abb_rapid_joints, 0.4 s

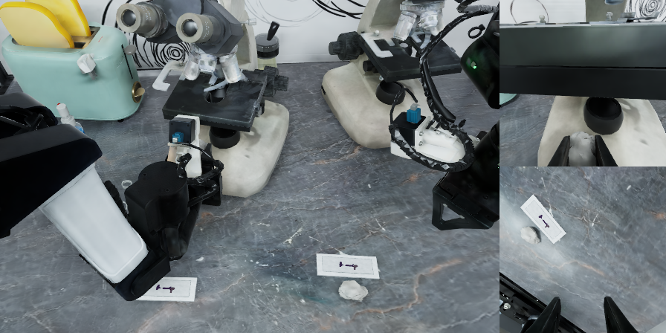R joints 7 73 61 -72 -6 -37, 217 -254 143, 11 12 -99, 71 -70 -1, 45. L joints -41 119 34 78 -31 -2, 392 75 87, 98 -18 -10, -18 -98 -1, 22. Camera -59 3 553, 66 -1 -75, -4 -100 -2
T_ROB_R: MoveAbsJ [7.0,73.1,61.1,-71.9,-6.0,-37.4], vmax, fine, tool0;
T_ROB_R: g_MoveTo 45.5;
T_ROB_L: MoveAbsJ [-41.2,118.7,33.9,78.4,-30.9,-1.7], vmax, fine, tool0;
T_ROB_L: g_MoveTo 22.2;

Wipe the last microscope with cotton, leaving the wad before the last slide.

T_ROB_R: g_MoveTo 45.2;
T_ROB_L: MoveAbsJ [-41.3,117.5,33.5,78.4,-31.7,-1.7], vmax, fine, tool0;
T_ROB_L: g_MoveTo 15.1;
